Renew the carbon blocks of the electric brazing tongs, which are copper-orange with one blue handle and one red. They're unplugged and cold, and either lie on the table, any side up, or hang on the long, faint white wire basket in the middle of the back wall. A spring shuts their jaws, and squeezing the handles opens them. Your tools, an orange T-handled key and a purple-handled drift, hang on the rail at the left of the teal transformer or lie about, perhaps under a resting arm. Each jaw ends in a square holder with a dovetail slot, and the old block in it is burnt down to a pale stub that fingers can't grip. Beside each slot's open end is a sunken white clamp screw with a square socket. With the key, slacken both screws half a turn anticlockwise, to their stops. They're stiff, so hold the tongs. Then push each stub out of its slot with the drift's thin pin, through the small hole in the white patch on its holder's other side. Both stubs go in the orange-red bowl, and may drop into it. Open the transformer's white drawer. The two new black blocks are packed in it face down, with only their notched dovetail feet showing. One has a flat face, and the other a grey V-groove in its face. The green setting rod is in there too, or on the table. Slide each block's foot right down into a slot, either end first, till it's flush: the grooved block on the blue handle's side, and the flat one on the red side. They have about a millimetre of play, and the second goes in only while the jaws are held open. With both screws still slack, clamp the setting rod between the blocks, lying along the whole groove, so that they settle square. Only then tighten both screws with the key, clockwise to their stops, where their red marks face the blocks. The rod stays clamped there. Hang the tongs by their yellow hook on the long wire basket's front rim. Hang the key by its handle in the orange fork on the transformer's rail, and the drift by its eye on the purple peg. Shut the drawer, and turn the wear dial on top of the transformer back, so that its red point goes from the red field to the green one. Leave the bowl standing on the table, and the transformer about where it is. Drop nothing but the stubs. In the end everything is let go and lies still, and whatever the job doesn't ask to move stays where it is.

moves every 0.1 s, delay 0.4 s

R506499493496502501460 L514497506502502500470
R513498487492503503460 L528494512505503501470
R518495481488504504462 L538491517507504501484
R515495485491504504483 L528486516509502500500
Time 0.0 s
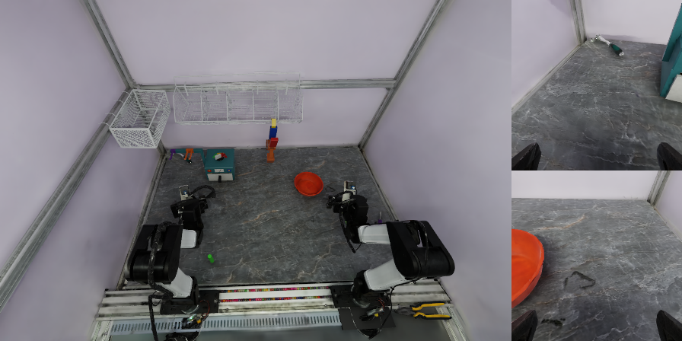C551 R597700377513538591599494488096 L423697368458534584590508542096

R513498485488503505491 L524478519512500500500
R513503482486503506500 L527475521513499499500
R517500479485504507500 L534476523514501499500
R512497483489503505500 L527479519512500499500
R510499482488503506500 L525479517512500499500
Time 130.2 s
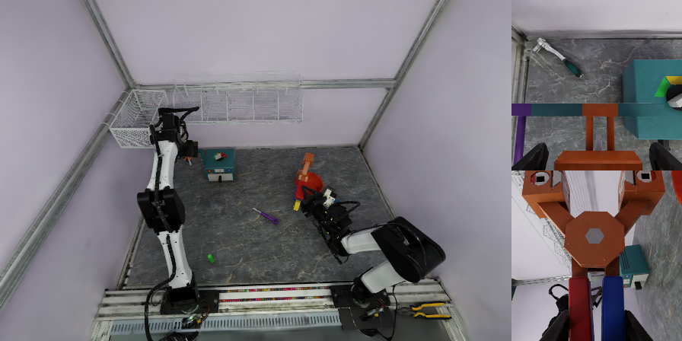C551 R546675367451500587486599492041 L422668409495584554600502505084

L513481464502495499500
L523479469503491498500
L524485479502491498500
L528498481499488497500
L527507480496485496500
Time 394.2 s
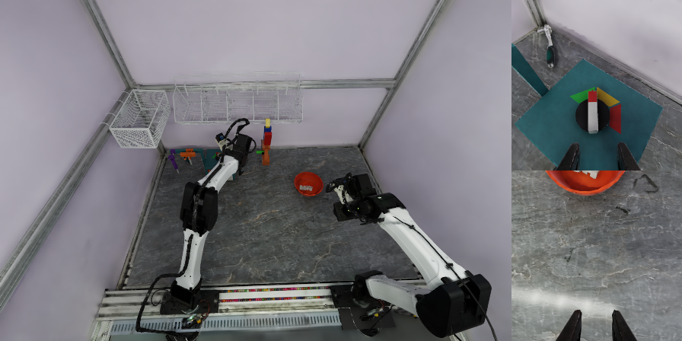C551 R579683344493591541598498520023 L461682416451560564578497563031

L491513512499499503500
L490514512499499503500
L490513512499499502500
L491512511
L492510510
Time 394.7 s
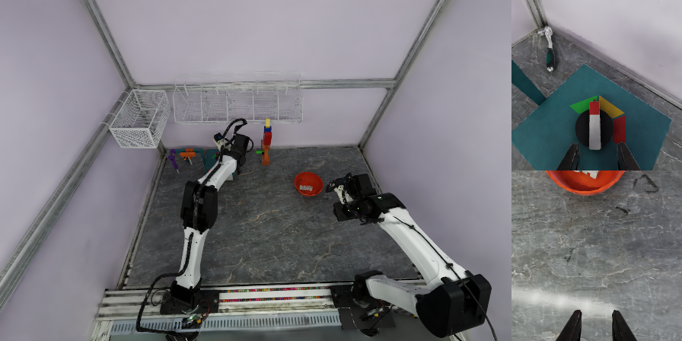C551 R579683344493591541598498520023 L458684419450559564577496564031

L494509509
L496509507
L497509506
L497509506
L497509506
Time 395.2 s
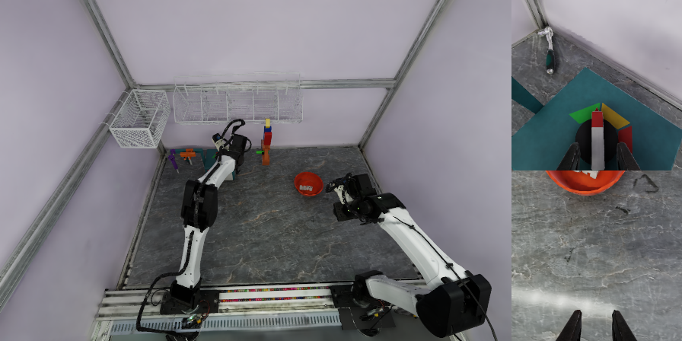C551 R579683344493591541598498520023 L456687421449559563576497564031

L497508504
L498505502
hold
hold
hold
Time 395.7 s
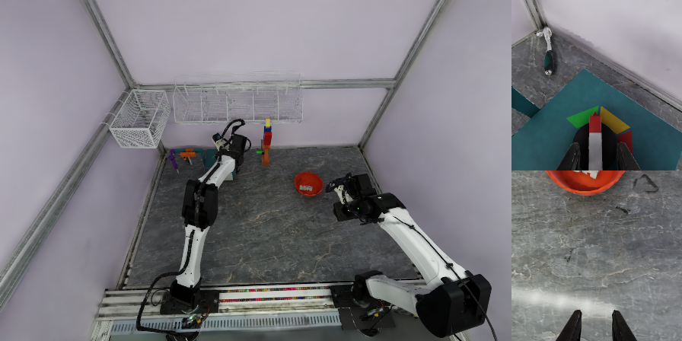C551 R579683344493591541598498520023 L455687422449558563576497564031

hold
hold
hold
L500501499499500501482
L500501499499500500482
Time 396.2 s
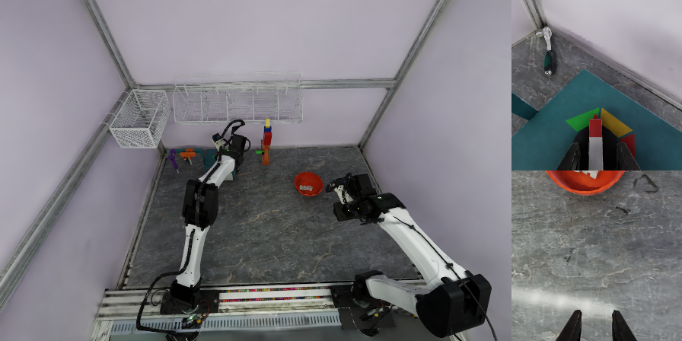C551 R579683344493591541598498520023 L455688423449559563576498564031

L500501499499500500490
hold
hold
hold
hold
L500502500
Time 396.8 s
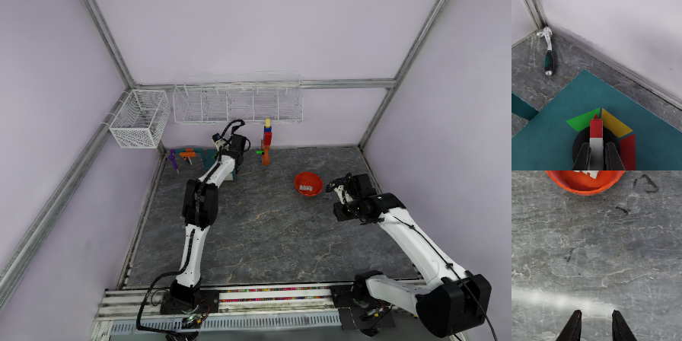C551 R579683344493591541598498520023 L454688423448559562576499564013

L500503500502498498500
L499504500503496496500
L499504500506492493500
L499505500508490490500
L499504500510488488500
L500502500511487488500
L500502500511486487500
L500502500512486487500
L500503500512485486500
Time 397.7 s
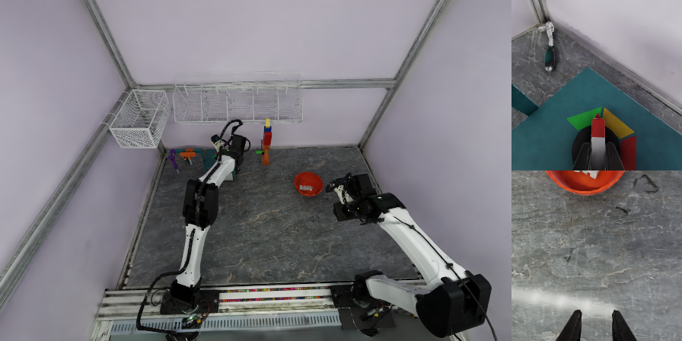C551 R579683344493591541598498520023 L454689422448559562572492569013

L500503500513485486500
L500503500513485486500
L500503500513484485500
L500504500514484485500
L500504499514484484507
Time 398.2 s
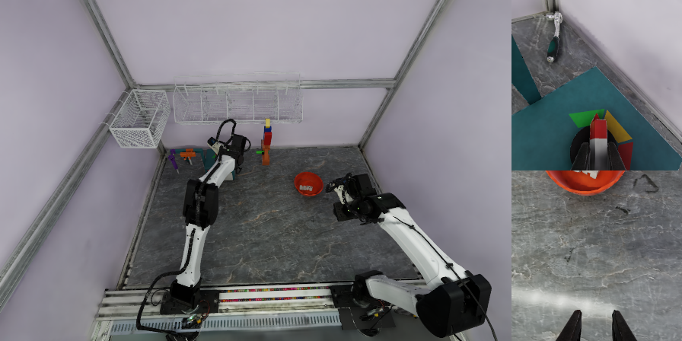C551 R579683344493591541598498520023 L454689423447559561561475576014

L500504500511487487500
L500505500508490491500
L500505500506493493500
L500505500505494495500
L500505500505495495500
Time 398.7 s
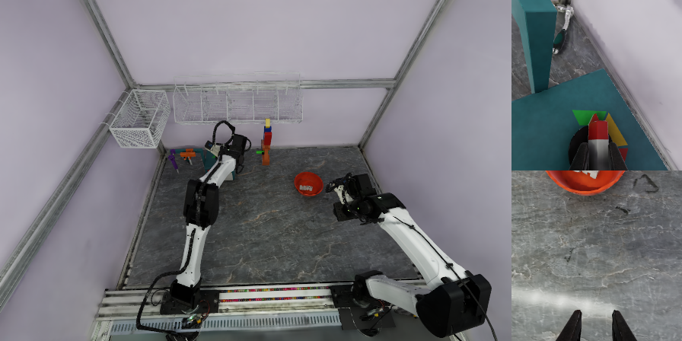C551 R579683344493591541598498520023 L454689423446558561546459579016

L500505500504495495500
L500505500504496496500
L500505500503497497500
L501505500503497497500
L500505500502498498500
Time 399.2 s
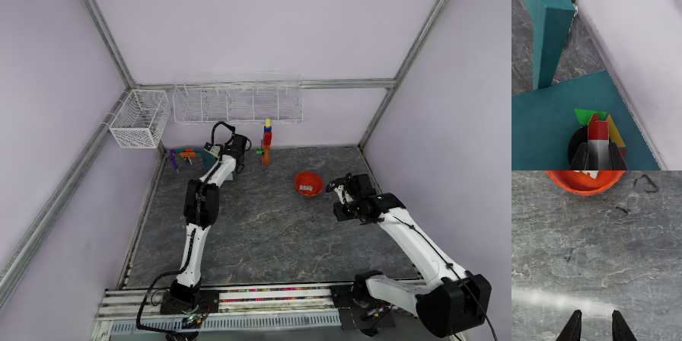C551 R579683344493591541598498520023 L454688423446558561541455579017

L500505500
L501505500
L501505500
L501505500
L501505500
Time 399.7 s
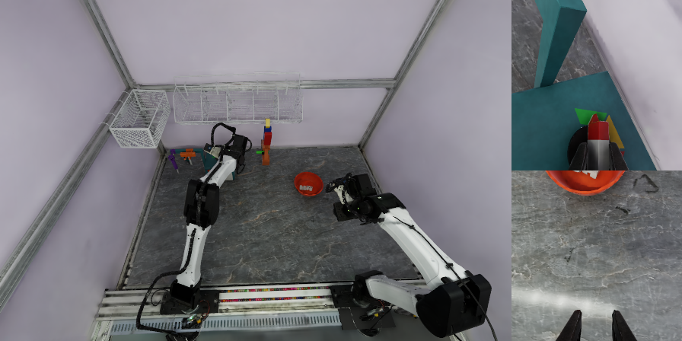C551 R579683344493591541598498520023 L454688423444556561538452579017

L501503500499501498514
L501501500499501498514
L500500499497503500510
L500500495493505503500
L500496494493506504500
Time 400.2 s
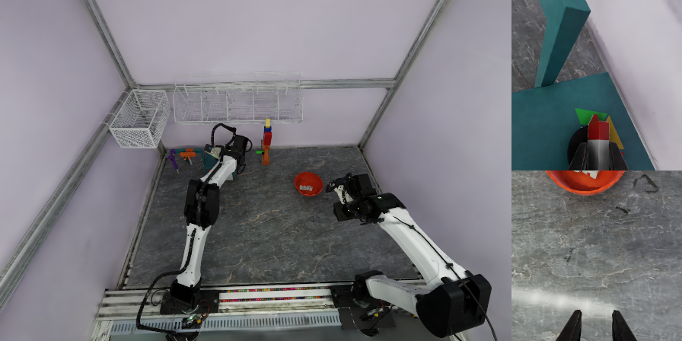C551 R579683344493591541598498520023 L454688423444556561536450579019

L500491493493507504500
L500486491494507504500
L500480489494507504500
L501472485494508504500
L501465482494509505500
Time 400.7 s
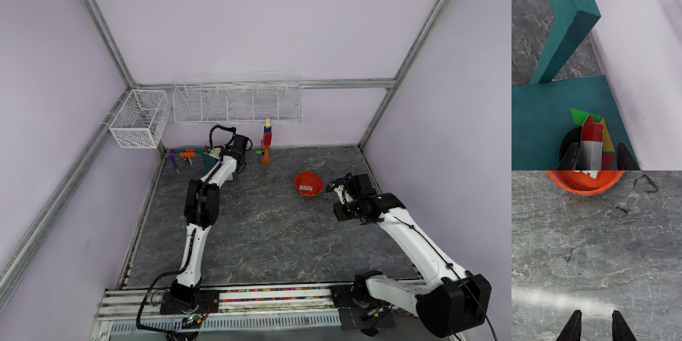C551 R579683344493591541598498520023 L455687424444554563530443576031

L500464473493513507500
L499461466492517509500
L498462459490522511500
L499463458490527513500
L499467459489530513500
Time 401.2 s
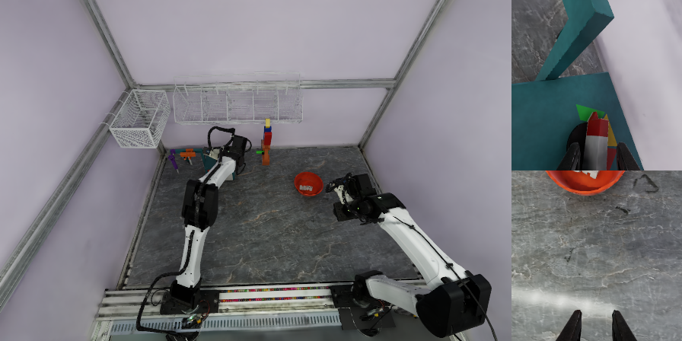C551 R579683344493591541598498520023 L455687421447556563529442576031

L498471460489531514500
L497473461489532514500
L497475459489532514500
L498476458489533514500
L498477458490534514500
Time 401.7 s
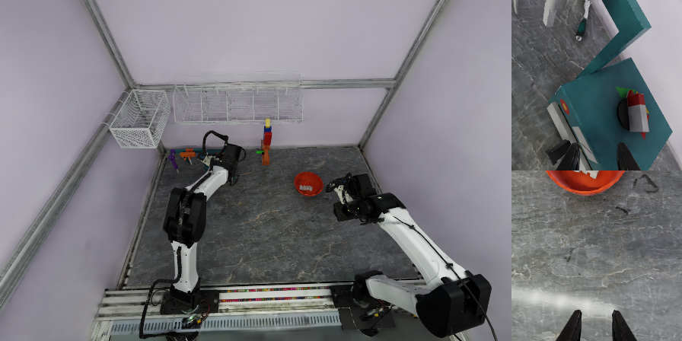C551 R579683344493591541598498520023 L454685403458564565546454576031

L498480457489534515500
L498483455488534515500
L498485454488535515500
L497488451487535515500
L496490449487535515500
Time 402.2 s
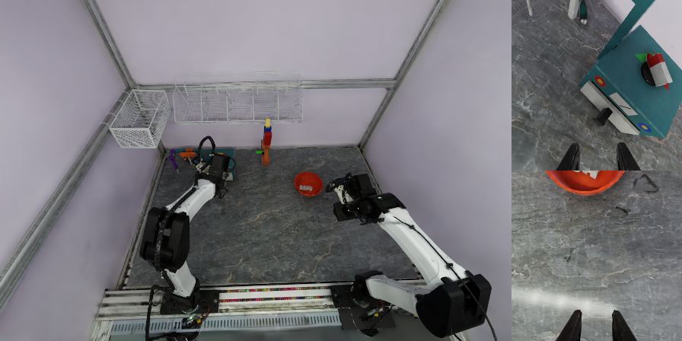C551 R579683344493591541598498520023 L452684386473571565569466564031

L497492448486535515500
L497493447486536515500
L497494446486536515500
L498494459490529513500
L498495461491528512500
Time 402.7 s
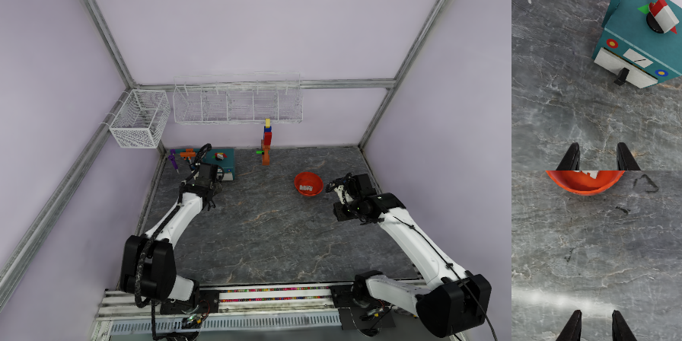C551 R579683344493591541598498520023 L451682370488578561587479545031

L498496463491527511500
L496495462492526511500
L497492471494522510500
L498492474495521509500
L498494476496520508500
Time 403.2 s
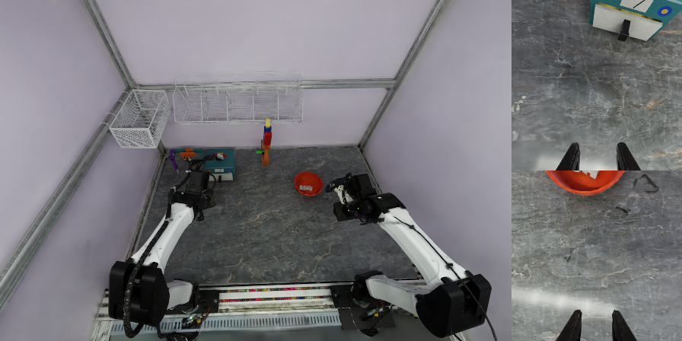C551 R579683344493591541598498520023 L450683355497585552597489523031

L497493476496519508500
L497491478497518508500
L498491480498517507500
L497492481498517507500
L497492481498517507500
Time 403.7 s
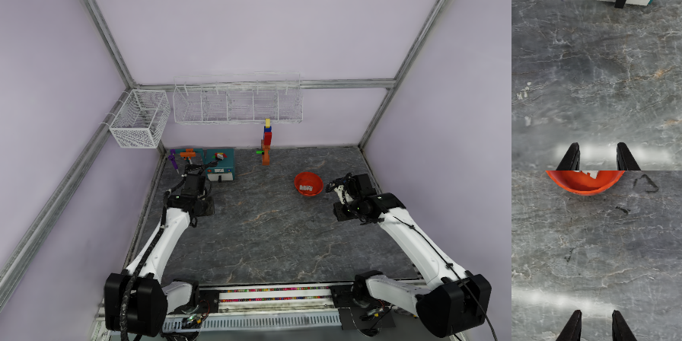C551 R579683344493591541598498520023 L449683348500589545599494511031

L497492481498516507500
L498492484498515506500
L499492487499513506500
L499492489500512505500
L499491491501512505500
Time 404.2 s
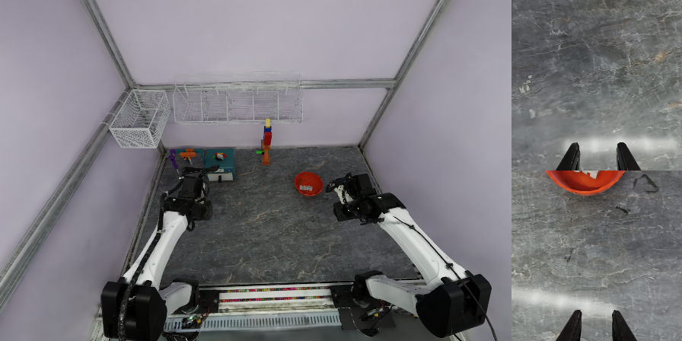C551 R579683344493591541598498520023 L449683343502591542600496503031

L499491491501512505500
L499491491501512505500
L499492493501510505500
L499494496501509504500
L499496499500507503500
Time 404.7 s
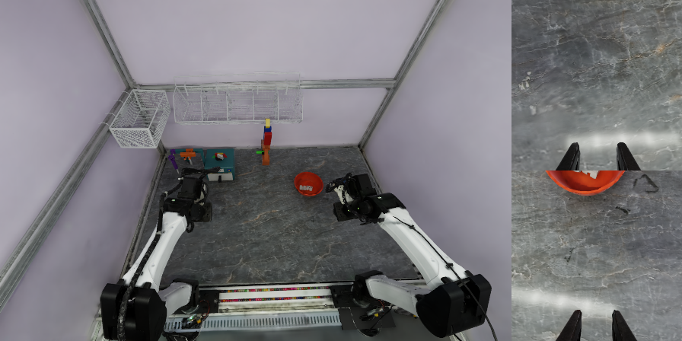C551 R579683344493591541598498520023 L449683342502591540600497500031

L499497501501505503500
L500496503501503502500
L501496504
L501496504
L500499502
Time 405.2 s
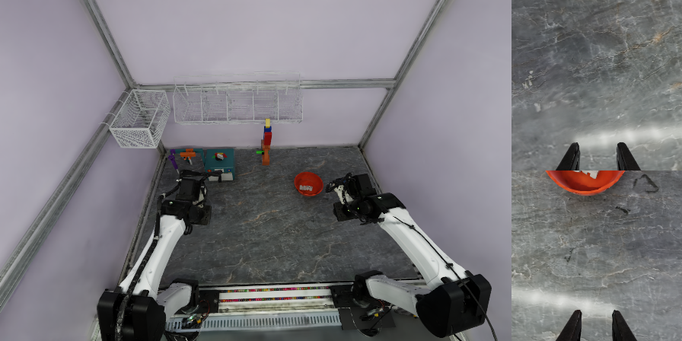C551 R579683344493591541598498520023 L448682339503592540600500493031

hold
hold
hold
hold
hold
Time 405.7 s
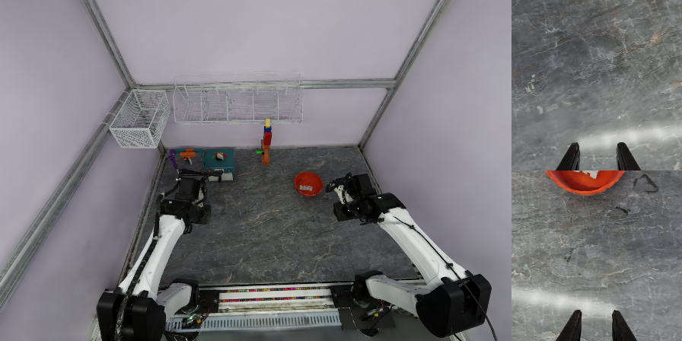C551 R579683344493591541598498520023 L448681339503591541600501490031

hold
hold
hold
hold
hold
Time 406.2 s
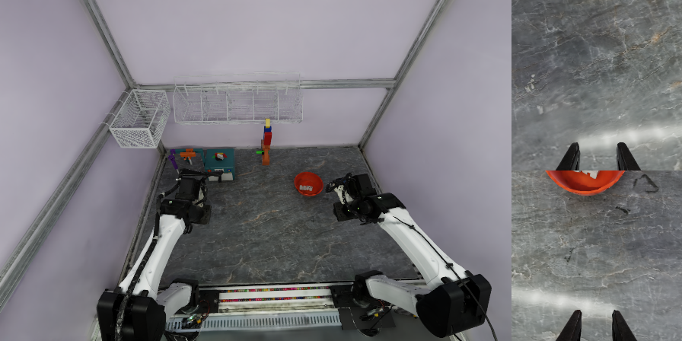C551 R579683344493591541598498520023 L448681339503591540600501490031

hold
hold
hold
hold
hold
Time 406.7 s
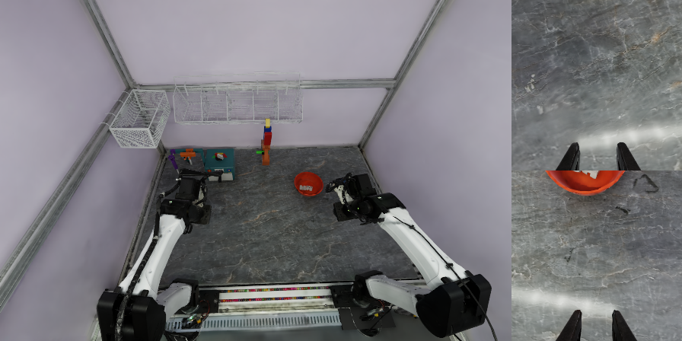C551 R579683344493591541598498520023 L448681339503591540600501490031

done
